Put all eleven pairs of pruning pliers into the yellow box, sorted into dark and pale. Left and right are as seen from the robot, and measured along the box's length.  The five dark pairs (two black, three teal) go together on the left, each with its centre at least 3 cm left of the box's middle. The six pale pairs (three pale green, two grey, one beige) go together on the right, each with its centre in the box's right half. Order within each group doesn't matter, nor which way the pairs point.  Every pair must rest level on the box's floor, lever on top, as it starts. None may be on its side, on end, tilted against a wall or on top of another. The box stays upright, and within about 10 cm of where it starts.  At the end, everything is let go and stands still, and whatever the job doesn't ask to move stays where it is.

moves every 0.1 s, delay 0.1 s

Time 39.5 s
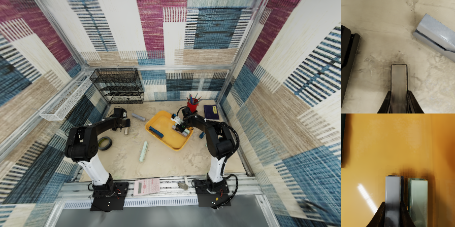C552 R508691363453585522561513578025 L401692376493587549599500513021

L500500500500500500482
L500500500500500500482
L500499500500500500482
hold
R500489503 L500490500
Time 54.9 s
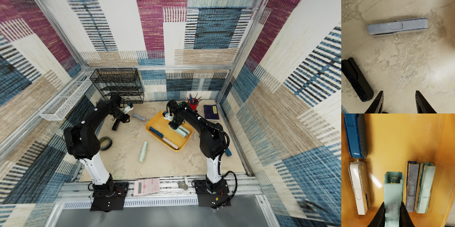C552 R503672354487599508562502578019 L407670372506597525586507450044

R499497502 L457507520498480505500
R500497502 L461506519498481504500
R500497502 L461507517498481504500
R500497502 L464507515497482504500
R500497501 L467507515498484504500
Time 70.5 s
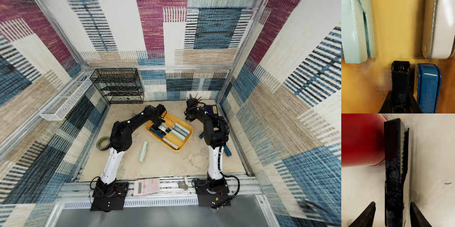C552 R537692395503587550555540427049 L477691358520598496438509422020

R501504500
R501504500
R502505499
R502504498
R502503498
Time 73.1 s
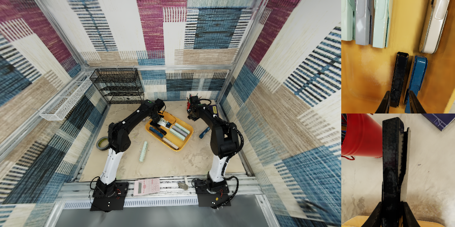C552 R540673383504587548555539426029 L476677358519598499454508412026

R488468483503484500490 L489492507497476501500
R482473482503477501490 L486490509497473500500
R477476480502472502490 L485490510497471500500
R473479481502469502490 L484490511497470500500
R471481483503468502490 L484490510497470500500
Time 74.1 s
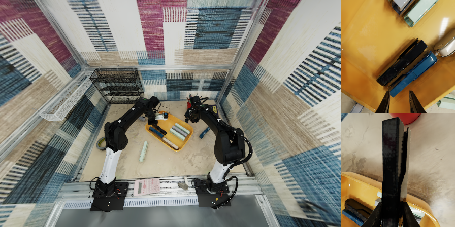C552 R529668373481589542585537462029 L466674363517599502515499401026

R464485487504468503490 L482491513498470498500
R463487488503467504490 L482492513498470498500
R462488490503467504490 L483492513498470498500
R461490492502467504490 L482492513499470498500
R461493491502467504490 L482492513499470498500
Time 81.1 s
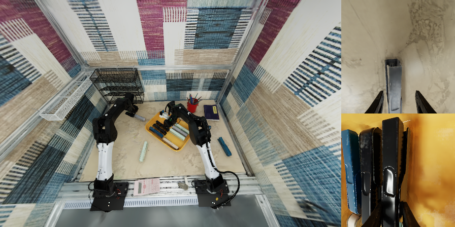C552 R484692366450586489557542570029 L415687400497594533542471586044

R498500498500499503490 L502518497
R498499498 L502514497
L502513497
L502512496
L502512496
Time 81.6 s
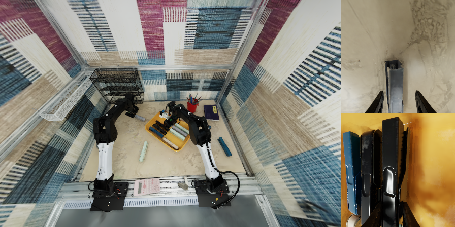C552 R484692366448585488556544570029 L415689400497594533542471586044

L502512496
L502511496
L502508498
L501503499
hold
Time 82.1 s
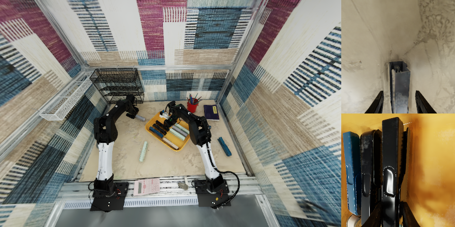C552 R484692366448585488556544570029 L414692399497595531542473586044

hold
hold
hold
R500500499500500501514 L500499500500500500460
R500500499500500501506 L500499500501500500460
R500500499500499501505 L500499500500500500479
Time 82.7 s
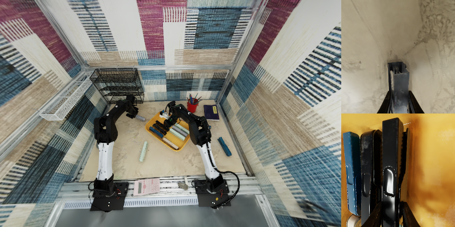C552 R484693366448585488556544570033 L414692399497595531542473586022

R499495501 L500499500500500500479
R498494502 L500499500500500500479
R498494502 L500498500
R498494502
R500486503 L499489497
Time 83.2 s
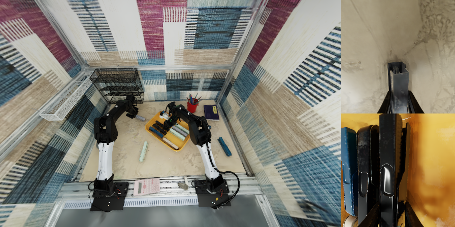C552 R484694365448585488556544571035 L414692399497595531542473586022

R501479503 L498479494
R506468507 L498463489
R511460509 L499447485
R514462508498503499500 L500430482
R517473503495505498500 L501417484505500500490
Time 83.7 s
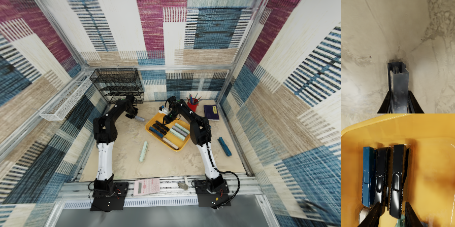C552 R483679371446584494554540574034 L414689395497596527542477588022

R520489492493511496500 L504427487506501500490
R520492490495517496500 L506445487504501500490
R524491490499523495500 L514463484501502500490
R526479499506527496500 L523471482
R527473507511528496500 L529471481501503500490
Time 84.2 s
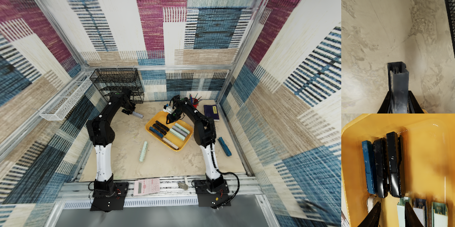C552 R491676367449586495566543562034 L416672391497596529543475587022

R529476511512529496500 L531467481503502500490
R534485511510530495500 L529467480504501500490
R538491509509531495500 L526472479504500501490
R540493508508531494500 L526478479503500501490
R541491508509531494500 L527481480503500501490
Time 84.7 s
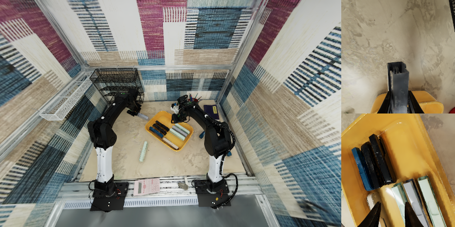C552 R502670365456588517584534541034 L430667384499596528548476584022

R543489508509531493500 L528482481504500500490
R545491506509531493500 L529481481504500500490
R547493505508531493500 L530481482505500500490
R548494504508531492500 L531480483505500500490
R549496503507531492500 L531483481504499500490
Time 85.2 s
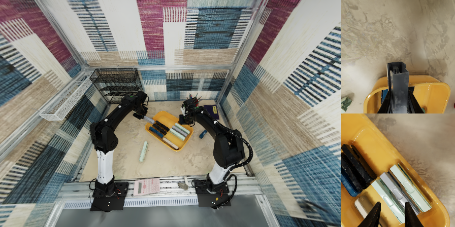C552 R517669363471590534596526513034 L444667376500596527551477583022

R550496502507531491500 L531483481504499500490
R552497501507531491509 L531485479504499500490
R553497500506531491509 L531486479504499500490
R554499499506531491506 L531486478504499500490
R555499499505531490500 L531486479504499499490
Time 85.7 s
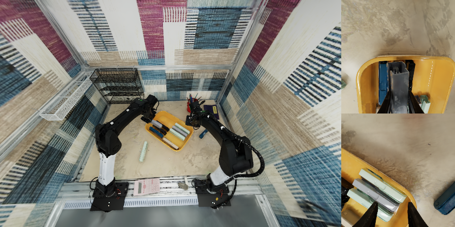C552 R534669361492590542597517482043 L459667368500596527554478581022

R555501497504531490500 L531487479504499499490
R556502496504531490500 L531489479503499500490
R556504493503531489500 L531490480503499500490
R556505491502531489500 L533492481503499500490
R554506491502530489500 L532496483
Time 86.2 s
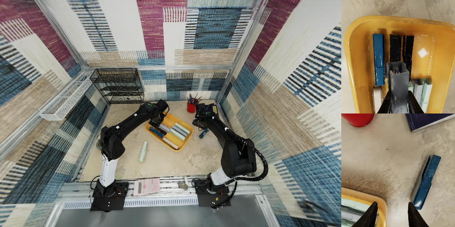C552 R551671359514590541587509451044 L475666358502596528557476579022

R554509489501530489500 L532501483501499501490
R541509489500523490500 L530507483
R528507492499516492500 L527507485
R518507493499510493500 L522505487501498502490
R514507494498508494500 L517502490
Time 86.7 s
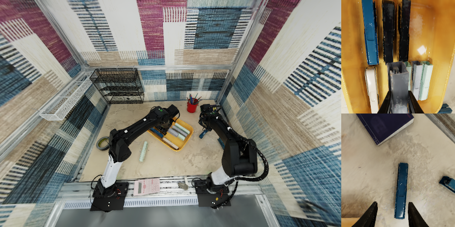C552 R565672358529588537572505431044 L489668351503596529558475577022

R512506494498506494500 L508500495
R511506495498506495500 L506500497501499501490
R510506495499505495500 L505500497
R510505496499505495500 L507501497
R510505496499504495500 L508501496
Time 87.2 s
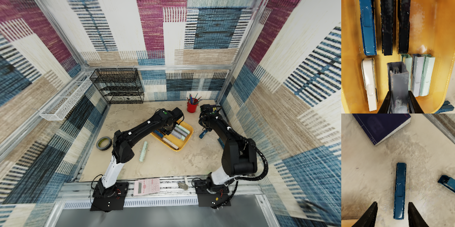C552 R565673357531588536571504429044 L494669348503596529558475577022

R509505496499504495500 L507501495
R506504497499503496500 L506501496
R503502499 L505500497
L504500498
hold
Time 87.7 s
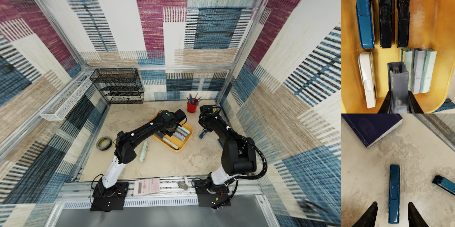C552 R568674356536587533568500427044 L498671346504596529558475577022

hold
L498498501
L498498502
L499498501
hold
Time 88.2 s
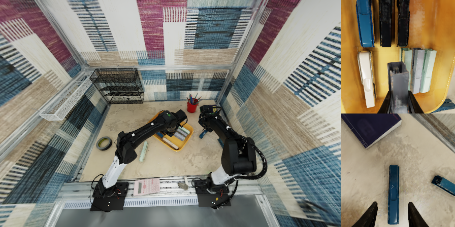C552 R568674356537587533568500426044 L498670346503595530558474577022

hold
hold
hold
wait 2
R504511505500499501500 L500513500500501501490
R507523510 L500525500
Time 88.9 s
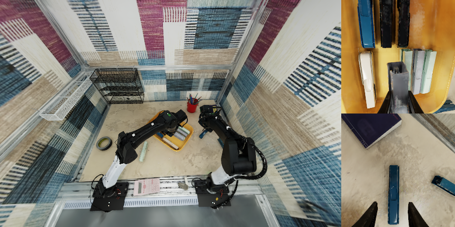C552 R568674356537587534568500426044 L498670346502595530558475577022

R509531514 L500534499499501501490
R509532515 L502532500
R504519514502497502500 L506515503502501497490
R500514511503496502500 L506512505502501496490
R498512509503496502500 L505512505502501497490
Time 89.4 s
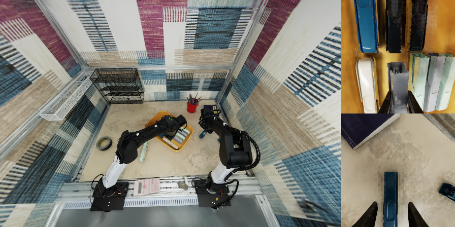C552 R572685359538587531567498426044 L497683345498596528559479578022

R497511506502497502500 L503511503
R498511505 L502510505
R498509504 L502510507
R498509504 L500513507
R498509503 L500514506
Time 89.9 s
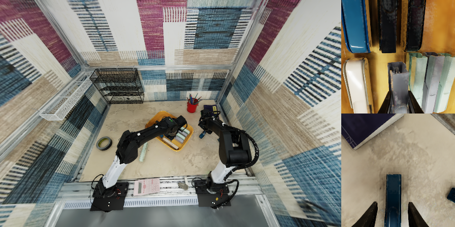C552 R572688360537587534568500427044 L499685346500596529558476578022

R498509502 L499514505
R498508502 L499513505
R498509502 L498512506
R498507502 L497511505
R498505502 L496510504
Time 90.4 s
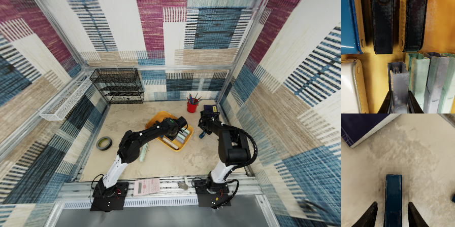C552 R572691360537587534568500427044 L500689347501595530559475577022

R498503501 L495507503
R498502501 L495506503
R498503501 L495506502
R498502500 L494506502
L495505502
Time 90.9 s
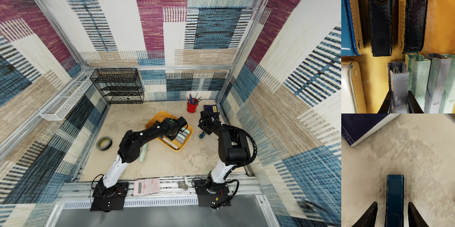C552 R571692361535587535569501427044 L500690348501595530559476577022

L498503501
hold
hold
hold
hold
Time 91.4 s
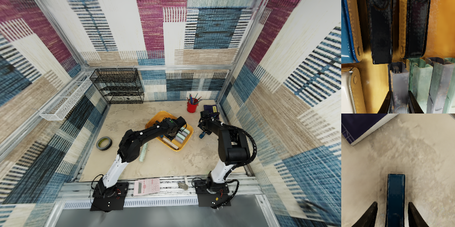C552 R571692361535587535569501428044 L499691349501596529560476577022

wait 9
R500500500500500500460 L499499499499500500514
R501500500500500500460 L499499499499500500506
R501500500500500500478
R500500500500500500481
R500500500500500500481 L501498501
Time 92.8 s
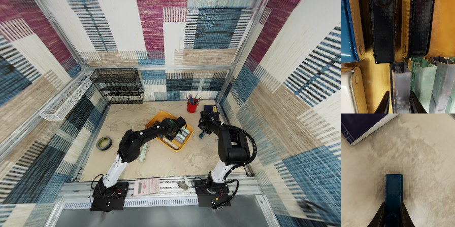C552 R571692361535587535569501428019 L499691348501596528560477577027

R500500500500500500481 L501498501
L501498501
R500490500 L501491501
R500481499 L500484501
R497469496 L499473499501502499500
R494457495 L497463498501503499500
R491451500503495500490 L491456495500510498500
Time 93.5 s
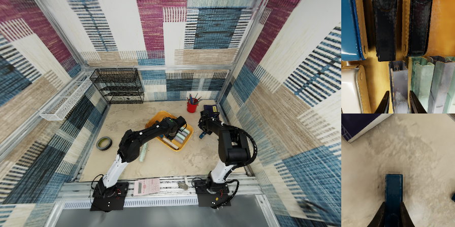C552 R571690359535588532569498428019 L498689347499596527560479577027

R488452503504490500490 L486447493500516497500
R479458506502482500490 L478446492499521496500
R471463507501476500490 L472453490499523496500
R463466511501472500490 L467467487497524498500
R459466512502471500490 L466476485497526499500
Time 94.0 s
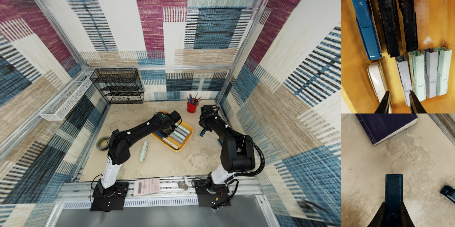C552 R566678360530588537579499439019 L490675344506597523573480565027

R455468514503470500490 L467481484497527498505
R453470515503471501490 L465482483498528497505
R451472515503471501490 L465483484499528496507
R450475515504472501490 L466484486500528496500
R462481512503479501490 L479486492501522496500
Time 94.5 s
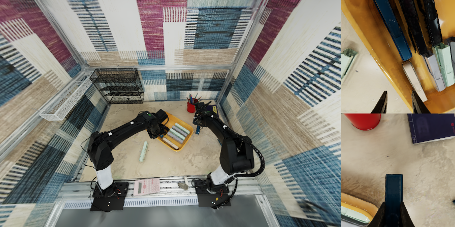C552 R550670364515588545595500470019 L473671336509599512590486542034

R462487511502479501490 L479490491501522496509
R460490513501478501490 L474494488500523497509
R464491512501481501490 L475496488500519498505
R459491513501480501490 L473495489501520498500
R456490513502479501490 L472496488501522497500
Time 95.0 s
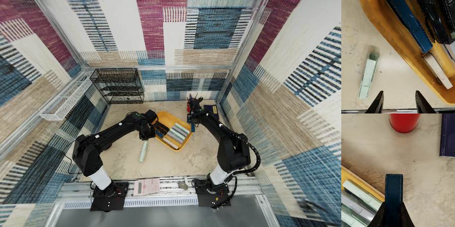C552 R537668368503588548600500494019 L461671332512599505597487521044

R461490513502481501490 L475498489501520498500
R457491512502479502490 L472500489501520498500
R456492513502478502490 L471503488501522498500
R462493512502482501490 L477503489501519498500
R458494511502481502490 L484500494502515498500
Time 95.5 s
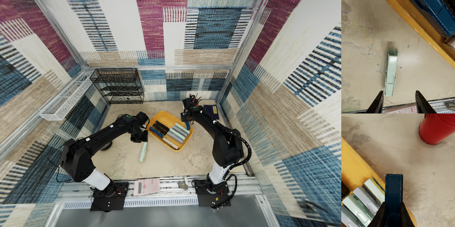C552 R523667372492588547599500517019 L448673326511599498599489500044

R455494511502479502490 L492499497503513497500
R463493510502483502490 L496498498503509497500
R460494510502482502490 L498496501503505497500
R457495509501480502490 L501494503504503497500
R458495510501481502490 L502494503504502497500
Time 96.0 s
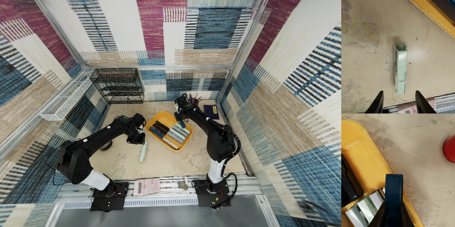C552 R511668376483588545593500536019 L444675324511599495599489488044

R454497510501479502490 L502494503503501497500
R453499508501478502490 L502494504503500497500
R457498507501480502490 L502494503503500498500
R457500506501480502490 L502496503
R460500504500480502490 L501498502
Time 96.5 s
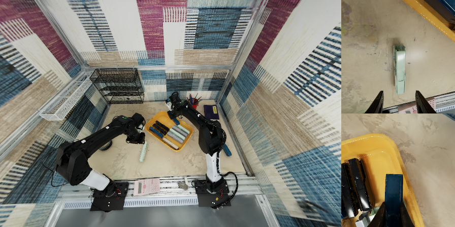C552 R496669381473588540583500556019 L444674324513599497598487487044

R462500505500481502490
R467500502500484502490
R472500500500486502490
R475500498500488502490
R477499499500489502490
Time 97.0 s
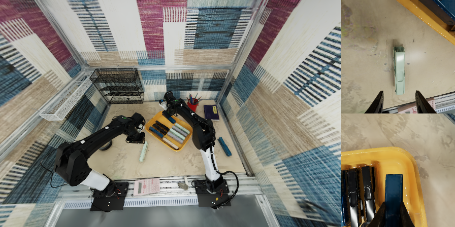C552 R486671384467588535572500569019 L444674325513599498598487487044

R479499499500490502490
R480499499500491502490
R481499499500492503490
R481499499500492503490
R482499499500492503490
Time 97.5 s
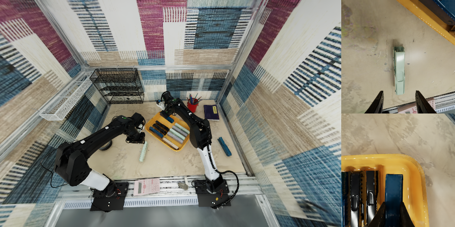C552 R482672385465588532567499574019 L444674325513599498598487487044

R484498498500494503490
R487497497499495503490
R488496497499496503490
R489496498500496503490
R489497498500496503490
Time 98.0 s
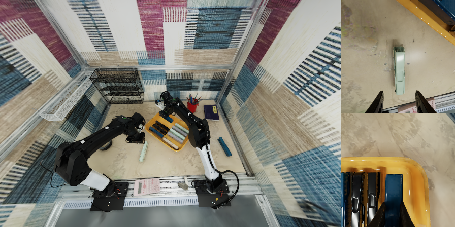C552 R480672385463588531564500577019 L444674325513599498598487487044

R491498497500497502490
R493498499
R496499499
hold
hold
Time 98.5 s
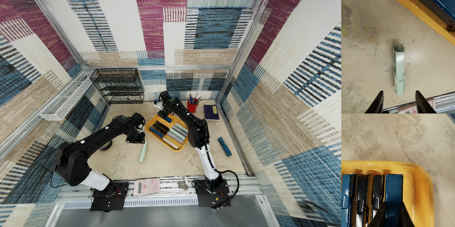C552 R478672384461587530562501579019 L444674325513599498598487487044

hold
R500512500499500500490 L503511500
R498524500499500501490 L505522499500499499500
R498534500 L506531498
R498536500499499501490 L506535498
R497521503 L507525501
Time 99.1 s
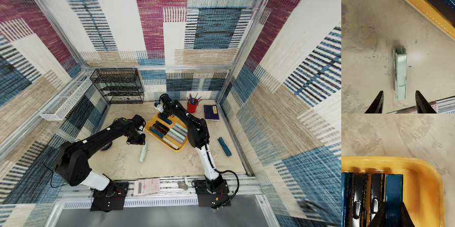C552 R478679383461588527562503579020 L444679324513599498598487487044

R496515506502500503490 L508522502
R497515505502500502490 L507521501
R499515503 L506520499
R500517501 L504519498
R500516500 L504517499
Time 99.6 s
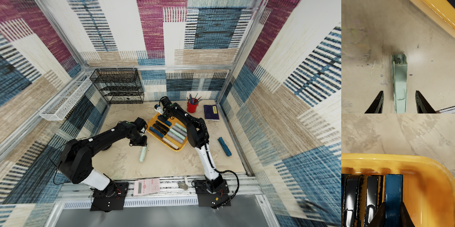C552 R477684383460587527561504579020 L446685325514599499598486486044

R500515499 L503516498
R500513499 L503515497
R500512499 L502514496498498500500
R500511499 L502514496498498501500
R499511499 L501515495498498501500
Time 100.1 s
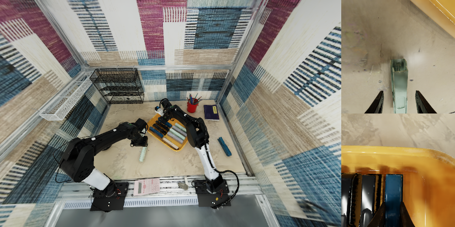C552 R477689383460588527561504579020 L446688325514599500598486487044

R499508500 L501513496497499501500
R499505500 L500511496497499501500
R499504500 L500509496
R500504499 L501508496
R500504499 L501507496
